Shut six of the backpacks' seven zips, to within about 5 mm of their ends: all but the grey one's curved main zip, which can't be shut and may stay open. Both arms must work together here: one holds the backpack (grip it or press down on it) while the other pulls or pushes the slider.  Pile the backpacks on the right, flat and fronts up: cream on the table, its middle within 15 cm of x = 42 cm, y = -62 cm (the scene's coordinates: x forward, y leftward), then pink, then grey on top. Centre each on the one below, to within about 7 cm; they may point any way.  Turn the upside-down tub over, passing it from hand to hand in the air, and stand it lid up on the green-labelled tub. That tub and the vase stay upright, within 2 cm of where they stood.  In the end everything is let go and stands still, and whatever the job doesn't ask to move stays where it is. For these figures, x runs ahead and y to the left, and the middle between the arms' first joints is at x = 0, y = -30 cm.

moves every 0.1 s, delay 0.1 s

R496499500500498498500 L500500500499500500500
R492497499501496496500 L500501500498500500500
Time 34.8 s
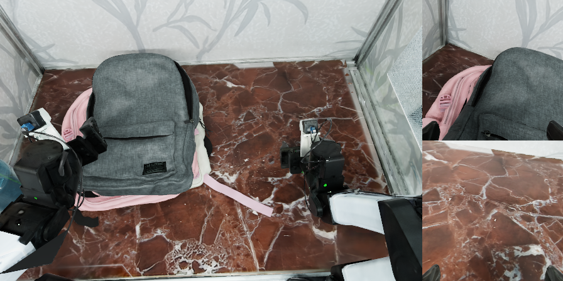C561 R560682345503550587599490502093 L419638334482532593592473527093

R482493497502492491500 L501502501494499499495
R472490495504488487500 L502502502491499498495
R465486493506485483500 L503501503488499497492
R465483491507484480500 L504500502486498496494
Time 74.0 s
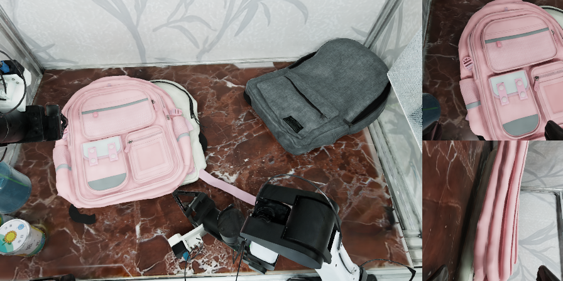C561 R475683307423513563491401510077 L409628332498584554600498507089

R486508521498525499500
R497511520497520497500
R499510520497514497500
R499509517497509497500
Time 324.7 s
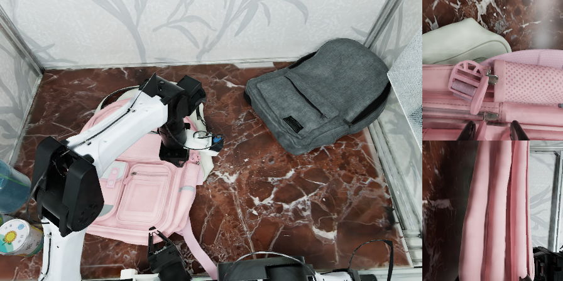C561 R465683285454510588498401510040 L479676332501599488496488401027

L500486508506496498492
L501486509506496498492
L500486507505496498492
L499486505504497498492
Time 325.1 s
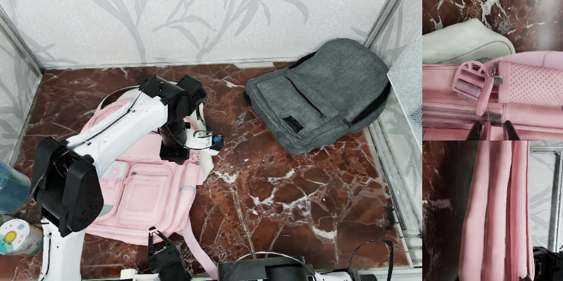C561 R465683285454510588498401510040 L479676333501600490498490401015

L499488504503498498494
L499492503502499499495
L500498502501500500495
L500500501500500500495
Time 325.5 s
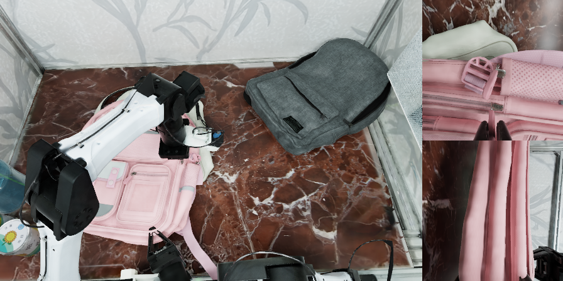C561 R465683285454510588498401510040 L479673333503600493499493400006

L500500501500500500495
hold
hold
L500500501500501500506
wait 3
L501501505500497500500
L501501509500493500500
L501502517500487500500
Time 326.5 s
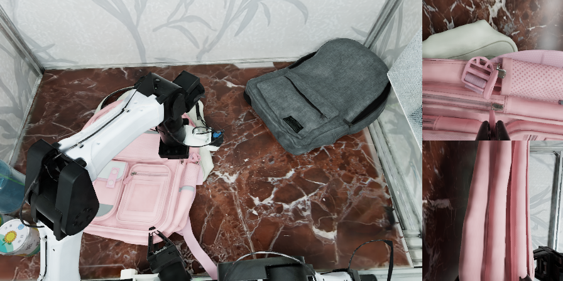C561 R465683285454510588497400509040 L479672333502600493500493400005

L501503525500481500500
L499503532500476500500
L497504535501473500500
L495504536501472499500
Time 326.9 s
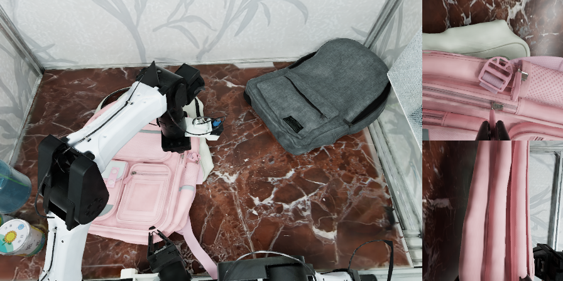C561 R465682286454510588497400509040 L479672340503600490518490402005

L493504536501471500500
L490504536501471500500
L487505535502471500500
L485505534503471500500
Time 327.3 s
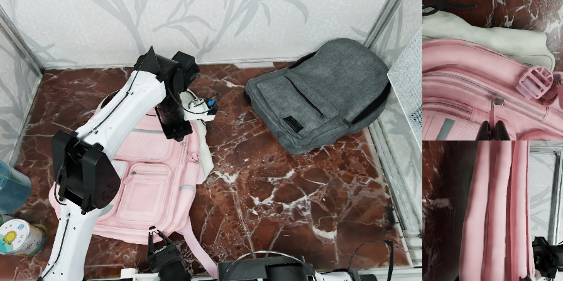C561 R465683286454510588497400509040 L476673349505599491543489410005

L482505534504471499500
L479505534505470498500
L477505533506470498500
L474506533505469499500
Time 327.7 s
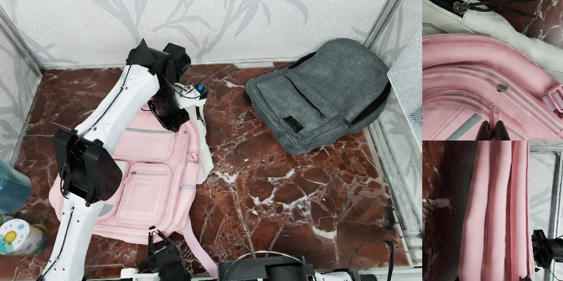C561 R465683286454510588497400509040 L472673357509599495564490423005

L471506532505469499500
L468507530504469500500
L466507529503469500500
L464507527502469500500
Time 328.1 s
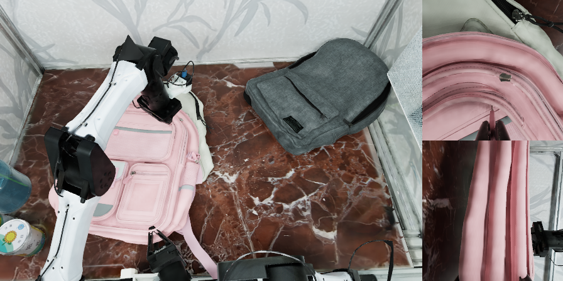C561 R465682286454510588496400509040 L466673363512599501581491442005

L462507525502469501500
L461508522501469501500
L460508520500469501500
L458508517499469502500
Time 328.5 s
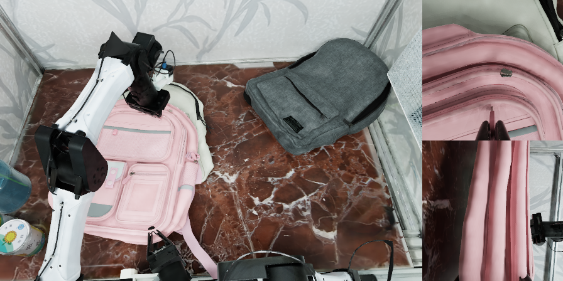C561 R465682286454510588497400509040 L457673369513599504593489466005

L458507514499469502500
L457507511498469502500
L456507509497469503500
L456505506496469503500
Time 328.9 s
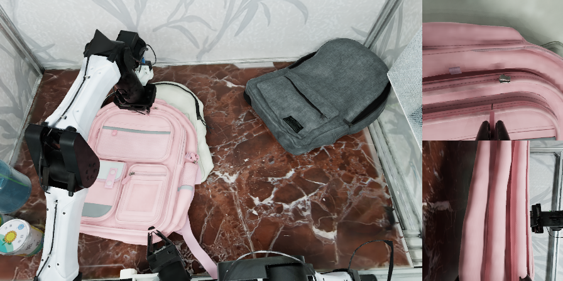C561 R464683286453510588498401510040 L448674372513599506599487492005

L456504503496469504500
L456504500495470504500
L457504497494471504500
L464504496495477505500
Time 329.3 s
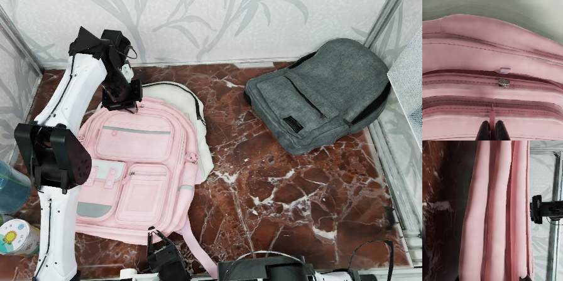C561 R464683286453510588498401510040 L438675372513599505597486518005

L467504494495479505500
L470504494495482505500
L472504493495483505500
L473503493495484505500
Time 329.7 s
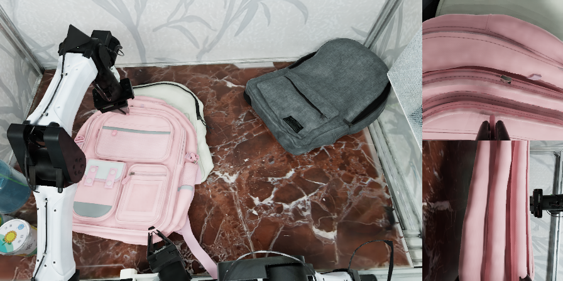C561 R465683286454510588498401511040 L433675372512599504594487533005

L476503493495487505500
L476503492495487505500
L477503492495488505500
L476503491495488505500
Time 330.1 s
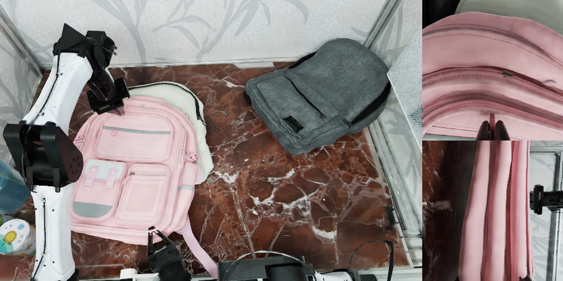C561 R465683286454510588498401511040 L430675371512599503590488542005

L478503491495489505500
L481503492496491505500
L483503493496493505500
L484503493497495505500
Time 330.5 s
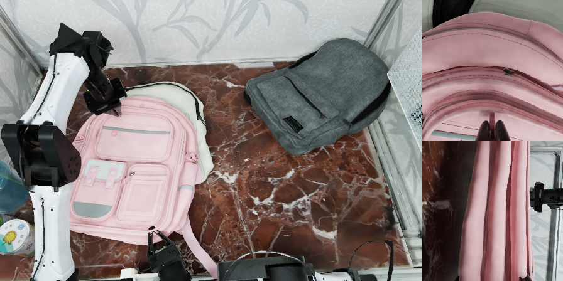C561 R465683286454510588498401510040 L428675370511599502588489547005

L485503494497496505500
L486503494497496505500
L487503494497497504500
L488503495497498504500
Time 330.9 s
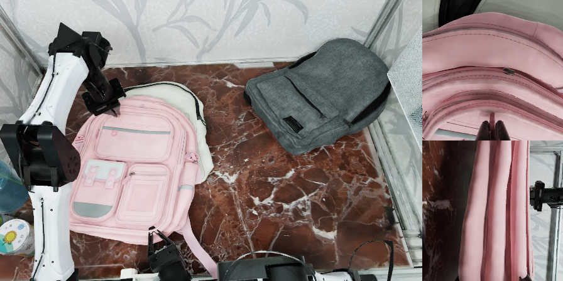C561 R465683286454510588498401510040 L427675370510599501586491550005

L490503495498499504500
L493502496498501503500
L495502497498501503500
L498502498
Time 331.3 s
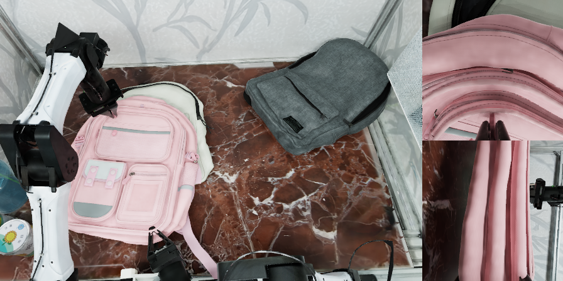C561 R465683286454510588498401510040 L425675369508600500585493552005

L499502499
L500502499
L500502499
L500502499
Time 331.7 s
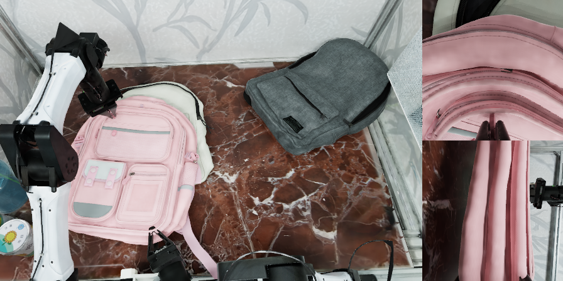C561 R465683286454510588498401510040 L424675369507600500585494552005

L501502500
L501502500
L501502500
L501502500
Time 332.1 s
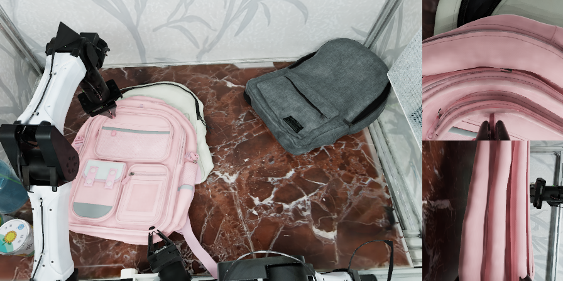C561 R465683286454510588498401510040 L424675369507600499585495552005

L501502500
L501502500
L497501497500499499500
L492501495500498499500
L485502491500491500500
L480502488499485500500
L477502485499480500500
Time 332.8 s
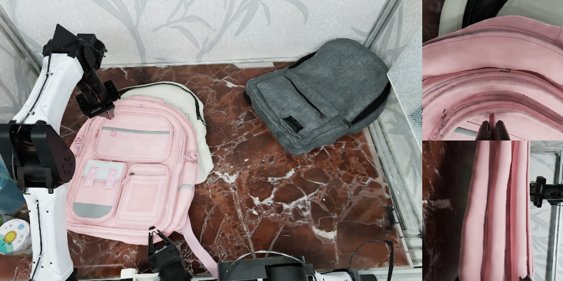C561 R465683286454510588498401510040 L421675367507600501583494555005

L476502483498477500500
L476502481498476500500
L477501480498475500500
L478501478498475500500
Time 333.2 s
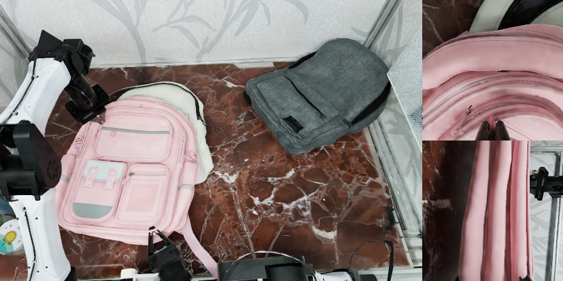C561 R465683286454510588497401510040 L415676362507600502570494571005

L479501477498475500500
L480501476498474501500
L481500475497474501500
L483500473497474501500
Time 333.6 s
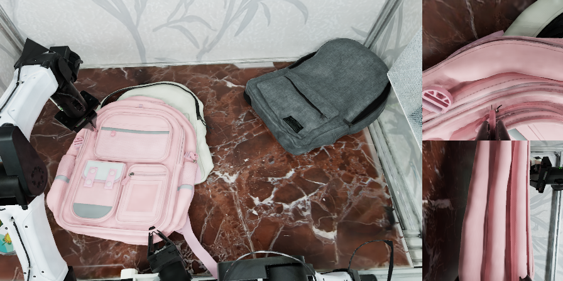C561 R465683286454510588497401510040 L410676356507600502554495584005

L484500472497474501500
L485500471498473501500
L486499470498473501500
L488499469497473501500
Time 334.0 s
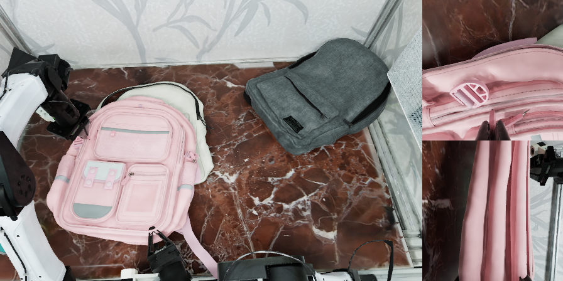C561 R465683286454510588497401510040 L406676349506600503534495594005

L490499469497473501500
L493499476497479501500
L495498477498480501500
L496498478498482501500
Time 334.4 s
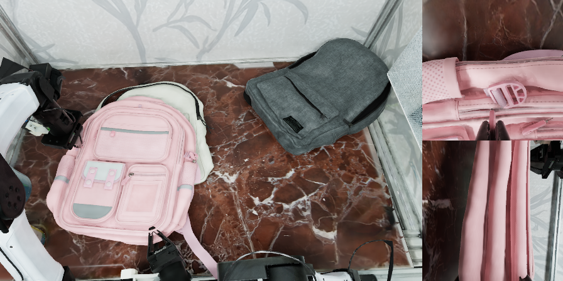C561 R465683286454510588497401510040 L404676343505600502517497599005

L496498478498482501500
L497498482498485501500
L498498484499486501500
L498498484499487501500
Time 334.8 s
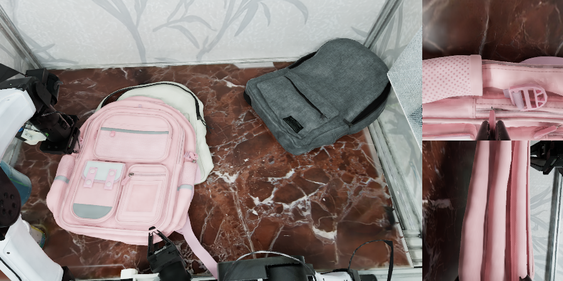C561 R465683286454510588497401510040 L403676339505600502506498600005

L498498483499487501500
L499498486499488501500
L499498486499488501500
L499498486499488500500
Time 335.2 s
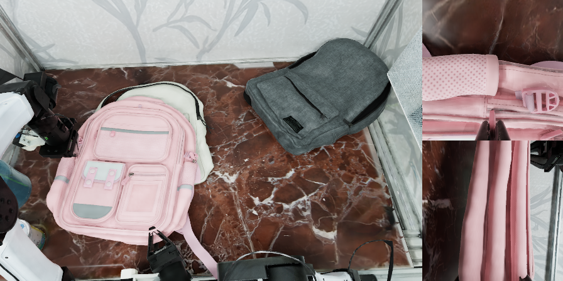C561 R465683286454510588497401510040 L403676336504600502499498600005

L499498487499490500500
L499498487498491500500
L500498488498492500500
L500498488498492500500
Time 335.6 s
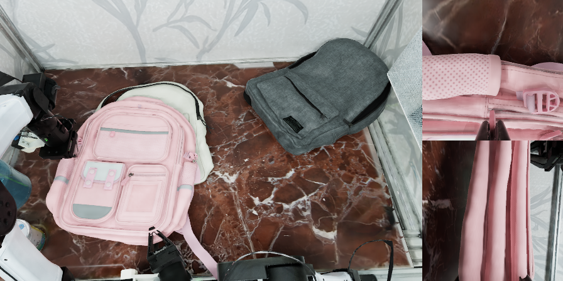C561 R465683285454510588497401510040 L403676336504600503496497600005

L500498488498493500500
L500498488498493500500
L500498489497494500500
L501499491497496499500
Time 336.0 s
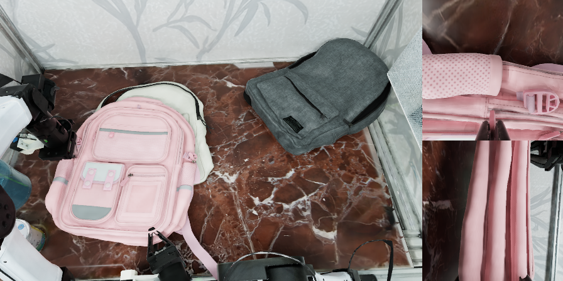C561 R465683285453510588498401510040 L402675334503600504492497600005

L502499493497498499500
L503499493498499499500
L503499493
L503499494
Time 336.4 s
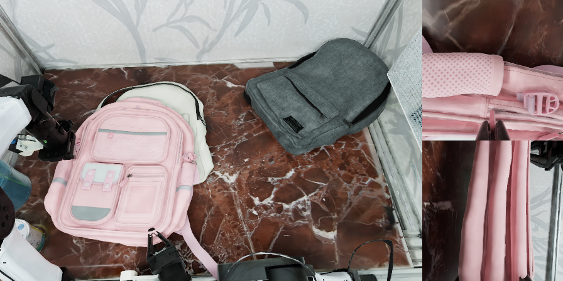C561 R465683285453510588498401510040 L402675334502600503490497599005

R500500502 L504499495
R501500502 L504500496
R501500502 L504499496
R501500502 L504500496
R500500502 L504499496
L504500496
L504500496
L504500497
L504500496
L504499497
L504499497
L503500497498501498514
L502500498498500498509
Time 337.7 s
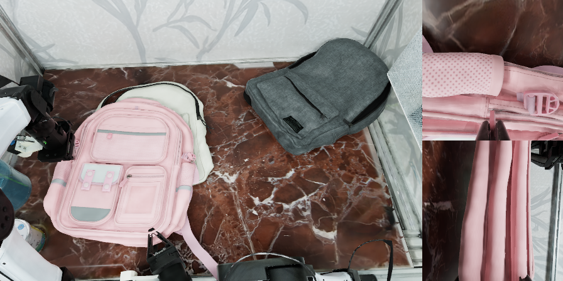C561 R465683285453510588498401510040 L402675332502600501489500599009

L501500498
R501500498 L497500512509500500500
R501500497 L497499512513502501500
R501500497 L497496511515504502500
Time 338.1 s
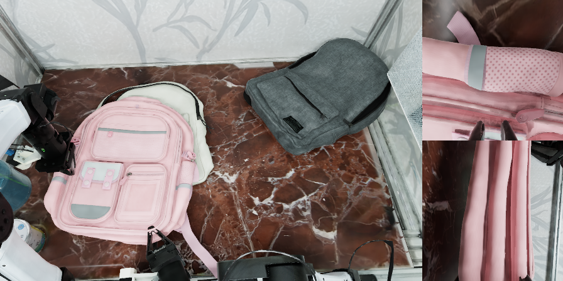C561 R464683286454510588498401510040 L404675321505599488490512599014

R501500497 L503487518515511501500
R501500497 L510479528515518501500
R501500497 L515474535515523500500
R501500497 L519470538516527500500
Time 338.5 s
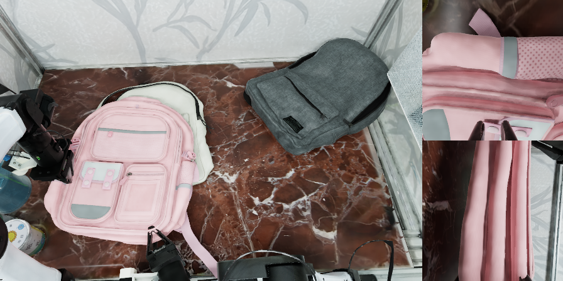C561 R464683286454510588498401510040 L407670317505599487503513599014

R501500497 L515470538518527500505
R500500497 L511472537520527501505
L506476539522526501511
L503478542525526501508
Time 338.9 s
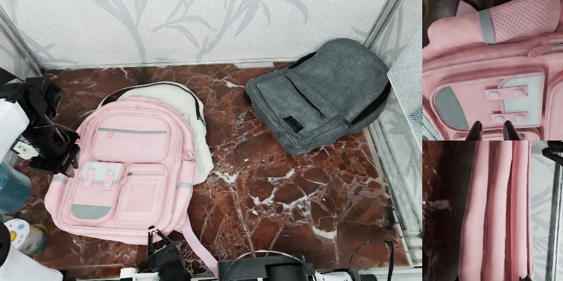C561 R465683286454510588498401510040 L412661318505599490528508596022

L500478545526526502513
L500477547528526503509
L500476549529526504513
L500474551530527505508
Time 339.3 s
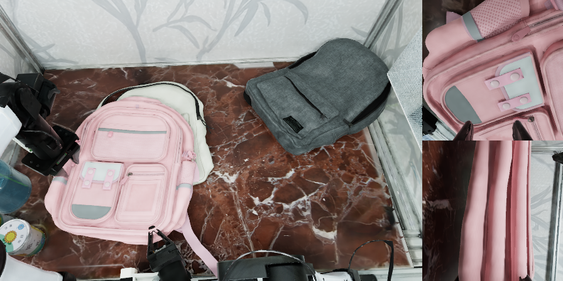C561 R465683286454510588498401510040 L413656318504600498549500587038

L499473552530527506512
L498473552531526507508
L498471553531526508513
L498469553532526508509
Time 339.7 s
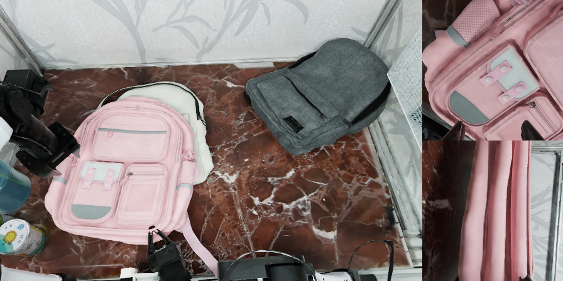C561 R465683286454510588498401510040 L413651320503600508569492572053

L498468552531526509513
L498467551531526510508
L498465551531525511513
L498463550532525512509
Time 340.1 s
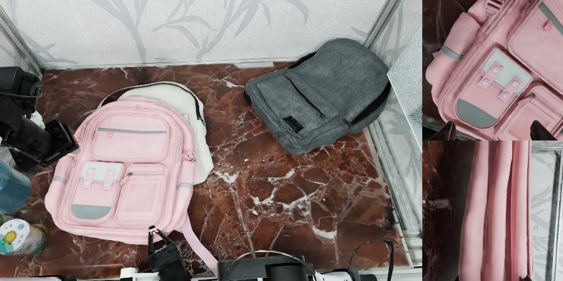C561 R465683286454510588498401510040 L414645320502598518585488552069

L498462550532525512513
L499460549532525513508
L499460548531524513513
L499459547531524514509
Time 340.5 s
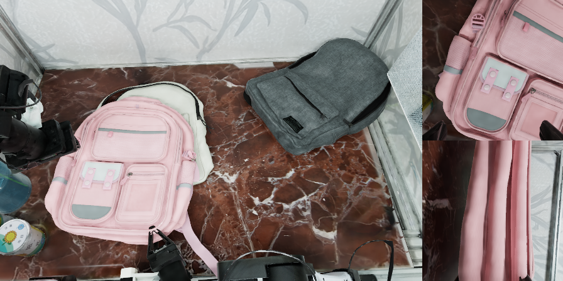C561 R465683286454510588498401510040 L414638321501596529595491529084

L499461547530520512509
L499463547529517511500
L499469547526511508500
L499473547523507506500
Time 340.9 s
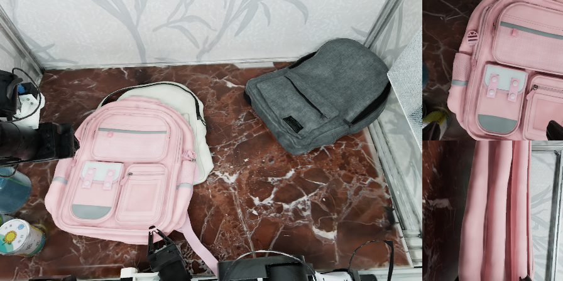C561 R465683286454510588498401510040 L414634321499593537599496511093

L499475547522504504500
L500476547522502503500
L500476547522501502500
L500476547522501502500
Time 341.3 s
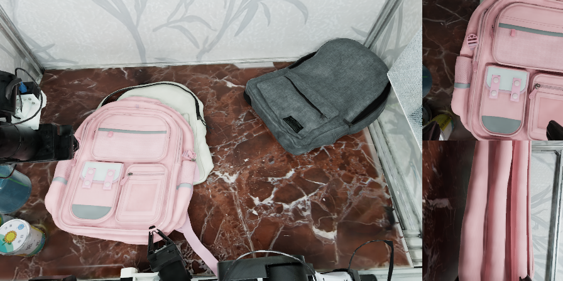C561 R465683286455510589498401510040 L415633321499592538600498508093

L499477545521500501500
L499478541519500501500
L500479537517500500500
L500480532516500500500
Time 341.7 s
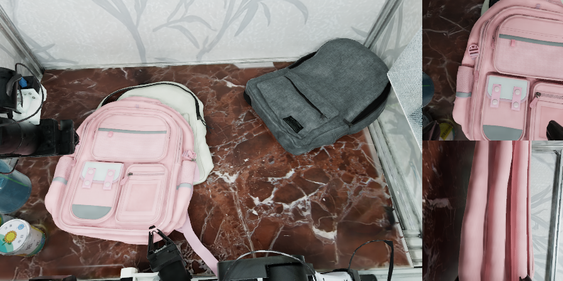C561 R465683286455510589498401510040 L414632325498590543600499508093

L501481528515500500500
L501484522512500500500
L501487518510500500500
L500490513508500500500
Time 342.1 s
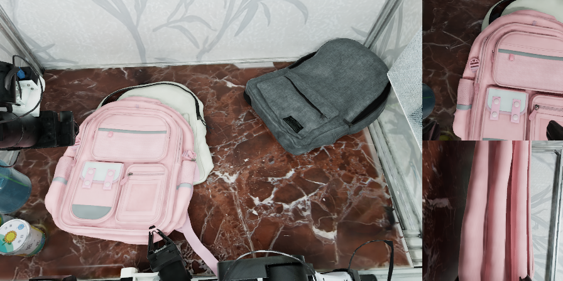C561 R465683286455510589498401510040 L414629330497586550600499507093

L500494509505500500500
L500497504
hold
hold
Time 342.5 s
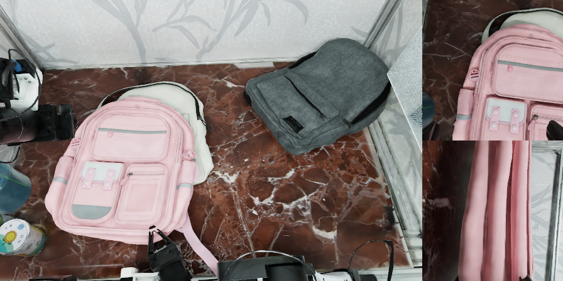C561 R465683286455510589498401510040 L414627333497584554600499507093

hold
hold
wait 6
R500500500500500500529
R500500500500500500529
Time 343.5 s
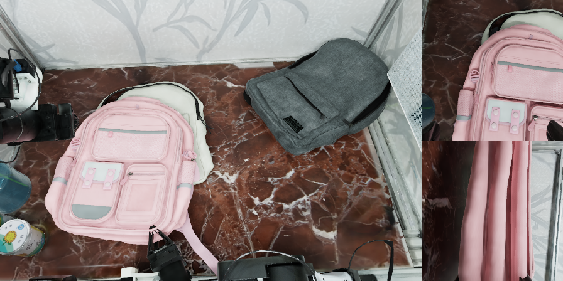C561 R465683286455510589497401510042 L414627333497584554600499507093

R499499500500500501524
R496490500500500508500
R495487500500500510500
R495487500500500510500
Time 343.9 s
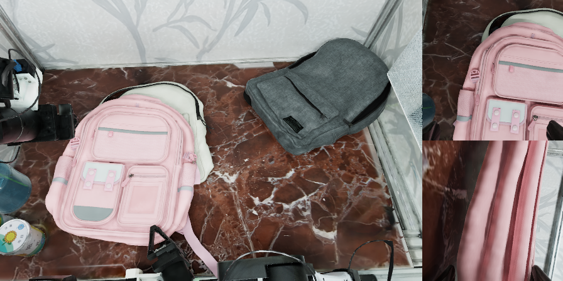C561 R466686286455513588489401509067 L414627332497584554600499507093

R493488502500500509500
R493491504500499508500
R491492507499499506500
R490492508499498506500
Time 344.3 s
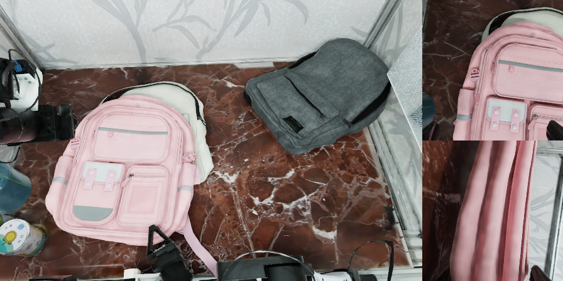C561 R465685286454512588492401509067 L414627332497584554600499507093

R489492509500498505500
R490492509500499505500
R490492509500499505500
R491492509500499504500
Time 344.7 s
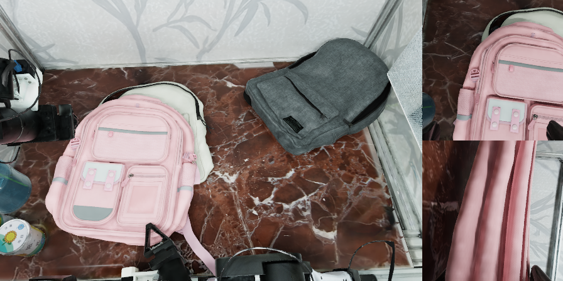C561 R463685287452512587492401510067 L414627332497584554600499507093

R493492507500499504460
R494493506500500504460
R495493505500500504460
R498497505500501502460
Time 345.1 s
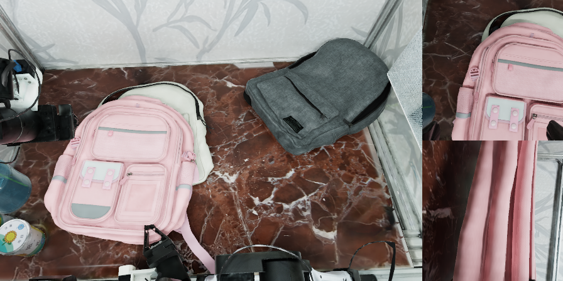C561 R462684288451511586495401510044 L414627332497584554600499507093

R498498505500501502460
R499498505500501501460
R499499505500501501460
R500500503
